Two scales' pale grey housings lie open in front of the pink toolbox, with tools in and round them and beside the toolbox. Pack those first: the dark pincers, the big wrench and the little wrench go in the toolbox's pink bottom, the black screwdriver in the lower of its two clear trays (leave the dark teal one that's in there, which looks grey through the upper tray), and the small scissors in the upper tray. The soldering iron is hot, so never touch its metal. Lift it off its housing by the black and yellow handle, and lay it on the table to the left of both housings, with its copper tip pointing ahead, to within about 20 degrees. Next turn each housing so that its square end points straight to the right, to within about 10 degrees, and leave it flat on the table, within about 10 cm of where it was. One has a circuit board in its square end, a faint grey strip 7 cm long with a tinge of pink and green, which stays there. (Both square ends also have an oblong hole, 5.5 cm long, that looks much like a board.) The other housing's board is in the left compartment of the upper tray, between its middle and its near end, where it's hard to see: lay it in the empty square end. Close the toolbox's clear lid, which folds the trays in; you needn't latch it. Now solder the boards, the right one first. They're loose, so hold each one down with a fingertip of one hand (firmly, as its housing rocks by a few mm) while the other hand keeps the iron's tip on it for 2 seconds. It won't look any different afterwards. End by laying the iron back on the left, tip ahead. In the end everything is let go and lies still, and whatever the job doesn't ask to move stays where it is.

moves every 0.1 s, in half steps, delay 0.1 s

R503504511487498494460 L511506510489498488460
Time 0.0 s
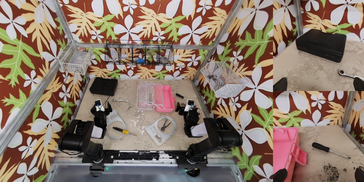C551 R600687375516518597599498484096 L435684373476516596597497525097

R508510521475494485460 L522512518481494475460
R511514542454488474468 L539520534465484455461
R516524554436480464488 L553534543451478439480
R514546553420472461494 L556562540434468432490
R511570544408466459500 L550584527421460432500
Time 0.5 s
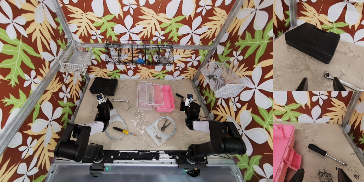C551 R603684384516531594598484489046 L444681382479530593593478529038

R508588532401458461500 L547602516415450434500
R506594525398452464500 L547604505413444438500
R508588520401446469500 L549594499414438442500
R507576517406442473500 L552584496417434445500
R506572515408438480500 L553576492417430451500
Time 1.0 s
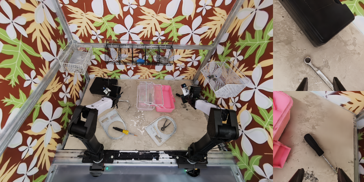C551 R608690399509570571590464524046 L456691396479573565567463564038

R503568509408434484500 L556572485415428457500
R502564501413434490500 L554566478416428466500
R499560489417436496500 L549560468418430475500
R495550471430448502500 L533548452429444485500
R491542457441460506500 L520536439439456493500
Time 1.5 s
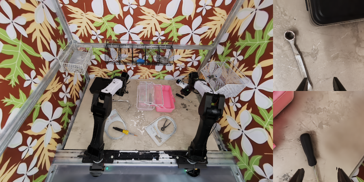C551 R612697413500593537570473566046 L469700409485595526526479594038

R487532445456474506500 L503522427452472499500
R485522449468484506500 L498512436465484503500
R487518458479490508500 L494510443473492504500
R489516471485494508500 L495510458480494504500
R490514478487496506500 L498508468484496503500
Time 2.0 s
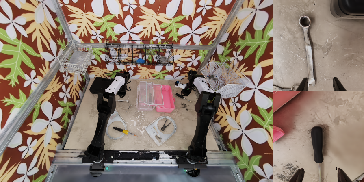C551 R611700410497598520561486578046 L471702405486599507512494599038

R492512480490496505500 L499508472486498504500
R494512485490498505500 L499508477489500503500
R497510491494498504500 L499510483491500503500
R499508496 L499508491493500502500
L497506495
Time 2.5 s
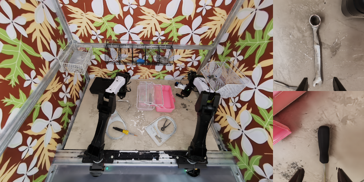C551 R610702408494598516560490580046 L471703401485599501511500599038

hold
hold
L499496502
L499496502
hold
L499496502
L499496502
L499496502
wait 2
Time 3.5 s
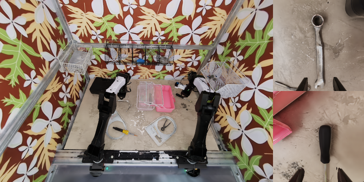C551 R610702407493599516560491580046 L471704401484599500511502599038

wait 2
R503510505 L495512503
R505520510503498497500 L491530501503498499500
R508542520506496496500 L485556499
R513562525506496494500 L485572501503496499500
R514564528506496494500 L489552513509496499500
R513560523506496494500 L492534523512496496500
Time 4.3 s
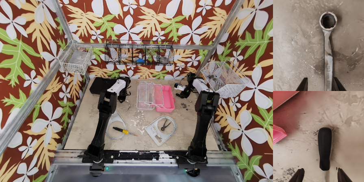C551 R611707409494598517559490580046 L470714398483598495511507599038

R513544519506498494500 L496522520511498497500
R512532515506500494500 L494516513507498498500
R512522515504500495500 L494514511507498498500
R511518510 L494514511506498500500
R510514508 L494514511
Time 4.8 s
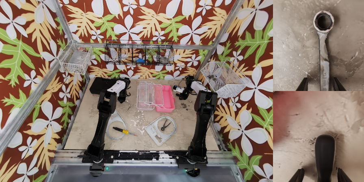C551 R611715410494598518557488581046 L469716399484599498511504599038

R510508508 L494514511
R510508508 L494514511
R510508508 L493514508
R510508508 L493512508
R508508507 L494512506
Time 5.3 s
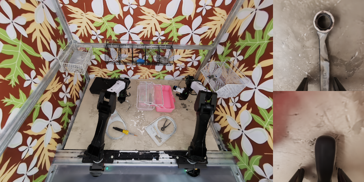C551 R611715410494598518557488581046 L469716399485599499511503599038

R507508504 L494512506
R505508504 L494512506
R506508502 L494512506
R506508502 L494512506
R504508501 L494512506
R504508501 L494512506
R504508501 L494512506
R504508501 L494512506
R504508501 L494512506
R504508501 L494512506
R504508501 L494512506
R504508501501502498460 L494512506502498501462
R504508501501502498460 L494512506502498501462
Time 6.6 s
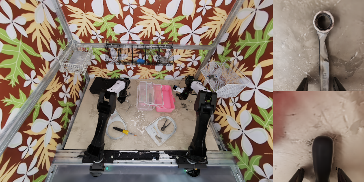C551 R612715411495598519557487581036 L470716400485599500511501599028

R503506499500500500476 L493508496497498501482
R498506493497500501480 L494508494496498501482
R497506491496500501480 L494506494496498501482
R495506490496500501480 L494506494
R496486488 L494488494
R496468488 L494470494
R496438488 L494440494
R496406492 L494408494
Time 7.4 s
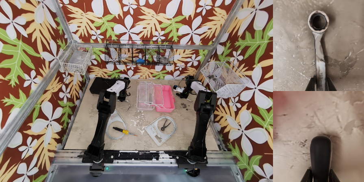C551 R613715412497598520557485581021 L469715401485599502510500599018

R495410496 L496420492
R494424500 L497446484493500502490
R490448492 L494472475491500503490
R490454491 L495478477491500501490
R480432496504504506490 L501474477494504500490
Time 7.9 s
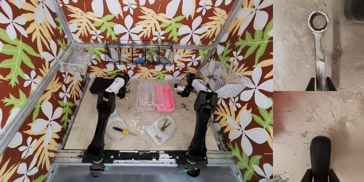C551 R613710411498598517557487581021 L469707402485599502510499600018

R469410498506510506490 L506470475496506501490
R440368497508524509490 L530446440496526499490
R417332498511536512490 L554422406496544499490
R379316491513552517490 L574398383501560496490
R357314480516562520490 L593386385507570492490
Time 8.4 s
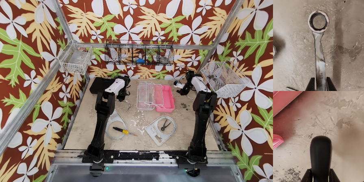C551 R607700412497599516566490574021 L471704392484599497519506598018

R344342467513576525490 L593414383507574492490
R341370464510586528490 L586450381504574495490
R341420466501594530490 L583500378501574498490
R340454468495598528490 L584528380503574499490
R351478472493596527490 L580552394505568497490
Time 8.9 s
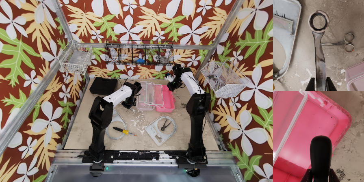C551 R576684408493598519591498542021 L488694366487599505561504579018

R362496477492592525490 L577564408508564494490
R400508484493576521490 L561568444511546493490
R432508490495560515490 L547568471513532492490
R466490499501540509490 L534550501513518492490
R486478504506526506490 L521540513511510493490
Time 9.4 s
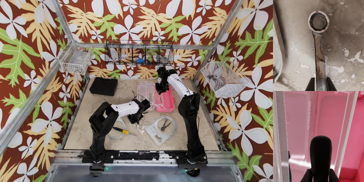C551 R552687403491598515600509501021 L499710347489599507584505555018

R492476506507516504490 L516528516509508497490
R494476506507510504490 L508524509506506500490
R494476504508506503490 L503516505503506503490
R495476503508504503490 L499508504503504503490
R495476503506504502490 L499506502503504505490
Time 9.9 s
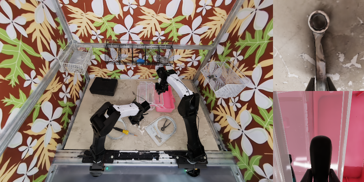C551 R552687403491598516599510492021 L501714348493599511585500553018

R496476501506502502490 L498504499503504505490
R497476501 L496504499501504504490
R496478501 L496504501
R496478499 L498504499
R496478501
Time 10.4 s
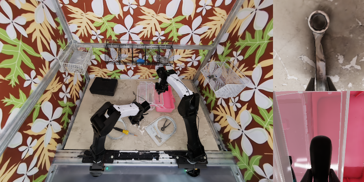C551 R552687403491598517599510491021 L501714349492599512585500552018

R496480499
R498486499
R500494500
hold
R500506500
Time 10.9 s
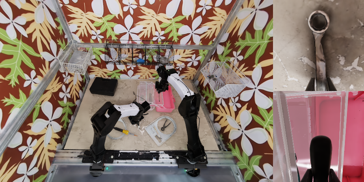C551 R551684404490598520599512491021 L501715349492599512585501552018

R501506498
R501506498
R501506498
R501506498
R500506500
R500506500
R500506500
R500506500
R500506500
R501518504 L500498500500500500514
R500530506497498501490 L500498500500500500512
R501546511 L500488500500500500511
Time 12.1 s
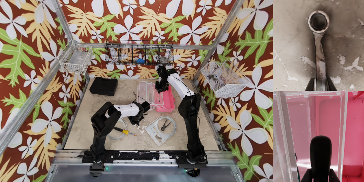C551 R551684404490598520599512491021 L501715349492599512585501552024

R500564513497494501490 L502478501
R500564513497494501490 L501452503
R497560514 L501430503
R495544515 L500430500
R496540511 L499438497
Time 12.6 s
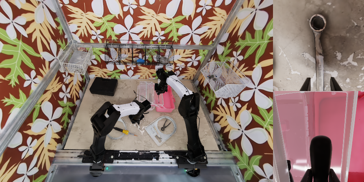C551 R551691404490598519599511493021 L501710349491599511585502552030

R497536508 L496460494
R501536503 L496478494
R502534501 L497484497
R501534498494498500490 L500484500
R501532498494498500490 L502484501
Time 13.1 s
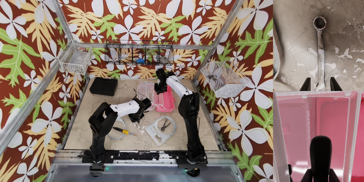C551 R551691406490597521599512493021 L500705349490599510586503552030

R501532498494498500490 L503484503
R503530499494498500490 L503486503
R501522498 L503488503
R502508501 L501494503
hold
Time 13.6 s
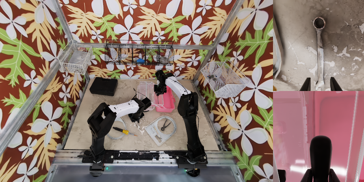C551 R551696405490598518599511494021 L501703349491599512586502552030

R501496503
R500496500
R500496500
R500496500
R498496499
R500496500
R500496500
R500496500
R500496500
R498496499502500501514
R500496500502500501512
R500496500502500501511
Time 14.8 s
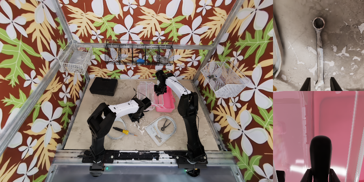C551 R551696406490598518599511494027 L501703349491599512586501552030

R500496500
R500494500
R500494500
R501476496 L496500513500514500500
R502456494 L487498525501528498500
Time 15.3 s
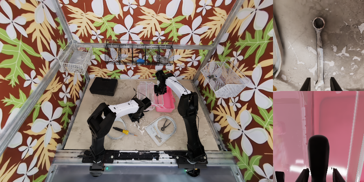C551 R551696406490598518599512494032 L501703349491599512586501551030

R504422476 L478496547501552498500
R504388463502496501500 L468496565501570498500
R500390416501488496500 L463494574501584498500
R497404375500480494500 L466492577503592497500
R491444337495472490500 L470490578506598496500
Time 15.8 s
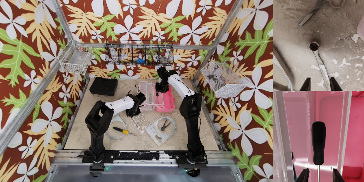C551 R552684399489598518599511496032 L494703358496599512598502522030

R483472334497468491500 L475490582508600496500
R483504347499466489500 L480492580509596497500
R488522357500468487500 L481496576511592497500
R487536367504470489500 L489508558506576500500
R487546374505472491500 L493514540504558501500
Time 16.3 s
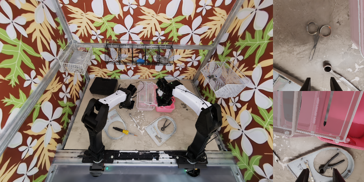C551 R549682359492599509598506519032 L486700374505599516594501466030

R488560378504474493500 L504516525502538501500
R488568384504476493500 L508514515501522498500
R486572396504480493500 L508512513501512498500
R485570406506482496500 L508512513501506496500
R487550437507490498500 L506512513
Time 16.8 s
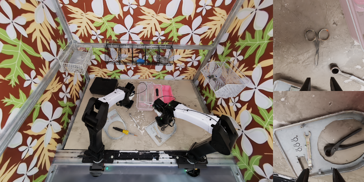C551 R548696333496600505592502538032 L485700375507599515587501451030

R489532463506496500500 L506512513
R490510492508504501500 L504512512
R494502504506506500500 L502508507
R500500506505506497500 L503502505
R503500505505504497500
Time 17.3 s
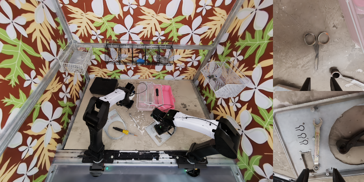C551 R546701325495600506590502543032 L486702376508598515587500450030

R505500504503504497500
R506500502503504497500
R504498501
hold
hold
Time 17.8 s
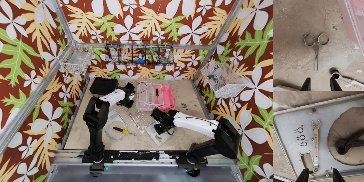C551 R546701326495600508591501541032 L486702377509598516587500450030

hold
hold
R496514501 L501510504
R491530503 L503520511
R484556503498502499500 L506542521
R479576506 L507558530
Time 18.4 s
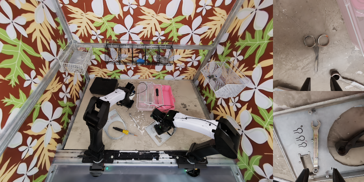C551 R546703326496600509591500541032 L487703377509598516587500450030

R481574506 L506562527499502502500
R484558510 L504554525
R486534510 L505538516
R489524509 L504528512
R494518504 L502522507
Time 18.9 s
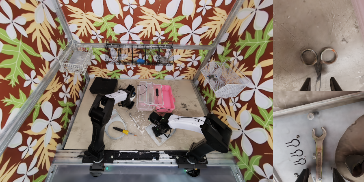C551 R544713326496600508592500540032 L487713381508599515587500450030

R497516501 L499522502
R500514500 L496522494
R503514499 L494520492
R503514497 L493518489
R503514497 L493518489
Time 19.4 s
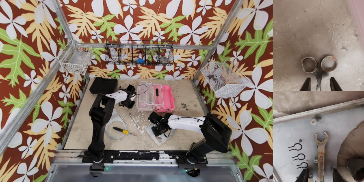C551 R543714327495599509592501540032 L488714383510598517587500450030

R503512497 L493518489
R503508499 L493518489
L493514489
L496506494
hold
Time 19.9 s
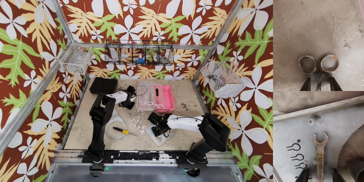C551 R543715327496600508592500540032 L488716382509598515586500450030

hold
hold
R500502500500500500468 L498500499500500500470
R500502500500500500468 L498500499500500500470
R501502498501500498488 L498500499500500500489
R503502499499500497491 L498500499500500500493
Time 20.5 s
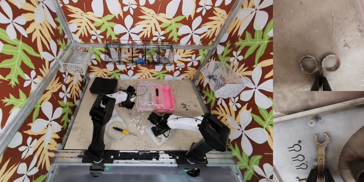C551 R543715327496600508592501540010 L488716382509598515586500450008

R503502499499500497491 L498500499500500500493
R503502499501500498491 L498500499500500500493
R503484499 L498482499
R503464499 L498464499
R503434499 L498432499
R500404500 L499400502
R495412503 L504404506
R497434503 L508420509508500496493
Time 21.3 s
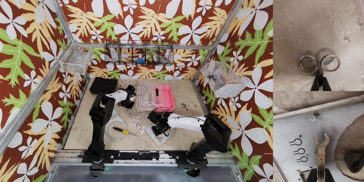C551 R543709327497600507592500540010 L487712381507599512586500450008

R503464497 L505446504505500497493
R503476497 L504464501
R505460516503504503491 L506452506
R510444535503508505491 L510436509508500496493
R525412571501514509491 L509390511508500496493
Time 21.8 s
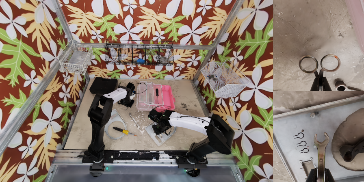C551 R544705327499600506592499539010 L487707381507599512586500450007

R539390599501518511491 L508350507506500496493
R550378609498518512491 L534326507506492487493
R553382602492514510491 L552326501504484482493
R558404597487512506491 L594370491495470471493
R559418595483512507491 L626412487487460462493
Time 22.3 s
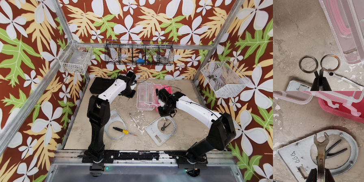C551 R553684352494599511598504520010 L492679388513597521589498454007

R563444601483516507491 L656470488477454455493
R565460610482518509491 L666506496472450451493
R562502607482518511491 L659516502470448452493
R558534606484518511491 L654508511474448451493
R543570580485514512491 L614508512483462463493
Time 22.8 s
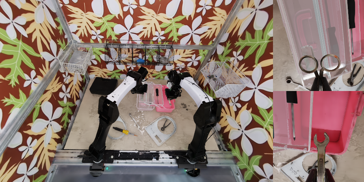C551 R568677379492599506600508501010 L519673389531593519594473479007

R529588564490510511491 L571518507485474476493
R513570544497504509491 L537514504490486486493
R502548539503502509491 L527506502495492490493
R494520525506498508491 L524500504499496491493
R493506515504498508491 L522496503500498494493
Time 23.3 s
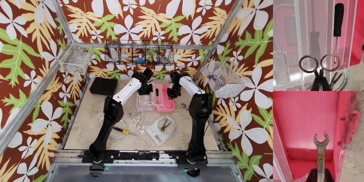C551 R575692390490600500599510492010 L529676389538591517593463494007

R491502508502496507491 L520498502500498494493
R492500504500496506491 L520498502
R492500504500498506491 L514500503
R495500503500498506491 L511502504
R495498503 L508500503
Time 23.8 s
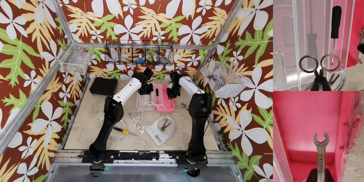C551 R574693391489599500599511492010 L530675390540590518592460496007

R497496503 L506498500
R499496504 L503496499
R501496504 L503496499
R501496504
hold
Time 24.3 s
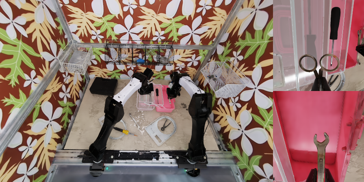C551 R574693391487599500599513493010 L531676390540590518591460496005

hold
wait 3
R499518497 L503516499502502501496
R497534497 L507534498504504501496
R492562497 L505548497
R489582496 L503544497504504499496
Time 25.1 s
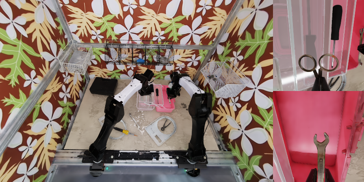C551 R574695391487599501599513493010 L532680389540590516592461496004

R489580501 L503514505509504497496
R488570504 L501494509512502496496
R487546508 L496492505509502499500
R487530508506502500491 L493486502507502498500
R488516504 L494482500507502498500
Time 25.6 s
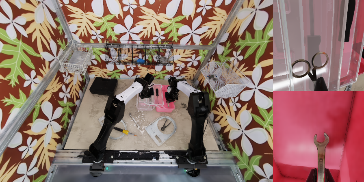C551 R573707391487599500599513493010 L533687390540590516591460495000

R500500500500500500491 L500500500500500500500
R500500500 L500500500
hold
R496502499
R497502495
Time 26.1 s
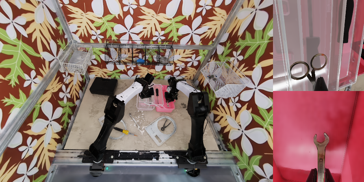C551 R573708392487599501599513494010 L533687390541590517591459494000

R497502495
R497500497
R497500497
R496504494 L495486496
R494510492500502500491 L491470495
R492512491 L487448494
R491514489 L482434492
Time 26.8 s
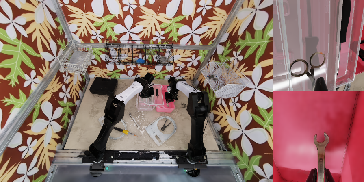C551 R573708391487599500599513494010 L533685390541590517591459494000

R490508492 L480444489
R491502497 L478466489
R492498497 L479492487494500506500
R492498497 L482502490494502504500
R495498496 L487504494
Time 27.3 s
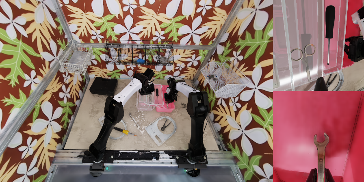C551 R573710391487599500599513494010 L533675389542589518591458494000

R495498496 L489504496
R495498496 L491502497
R496494499 L492502497
R497492501 L492502497
R499490502 L492502499
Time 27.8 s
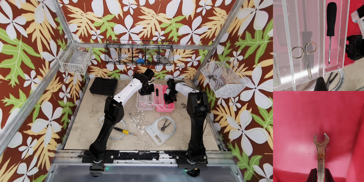C551 R572711390487599499599513493010 L532675388541589516591459493000

R501488504 L494502500
R501488503 L494502500
R501490503 L496498501
R499492502 L497496501
L498494499
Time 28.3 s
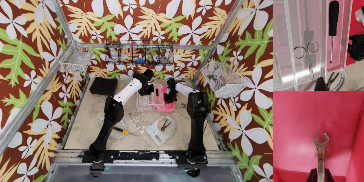C551 R572710390487599500599513493010 L532676388541590516591460493000

L500494500
L500494500
L500494500
L500494500
R500500500500500500514 L500494500500498500540
R500500500500500500511 L500494500500498500540
R500500500500500500509 L500494500502498501531
L501494503503498499507
